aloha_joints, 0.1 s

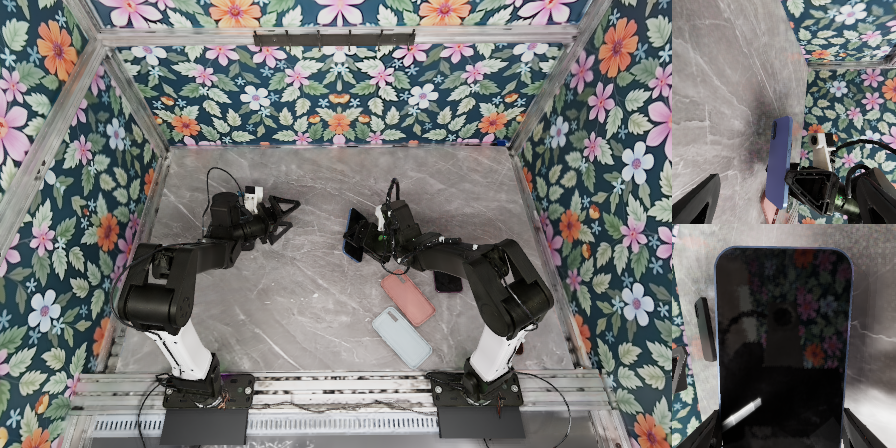R joints 28 103 52 5 -22 55, 359 -43 67, 38 63 -67, -15 -68 -72, 72. L joints -7 103 45 32 48 -64, 408 129 126, 50 -81 -31, 7 -31 95, 94. Camera -121 10 970, 51 0 -86, -1 -100 -1
[-0.116, 1.790, 0.780, 0.559, 0.843, -1.120, 0.99, 0.494, 1.792, 0.902, 0.095, -0.385, 0.964, 0.75]

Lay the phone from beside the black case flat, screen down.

[-0.130, 1.835, 0.784, 0.747, 0.964, -1.219, 1.00, 0.509, 1.732, 0.830, 0.312, -0.432, 1.081, 0.58]
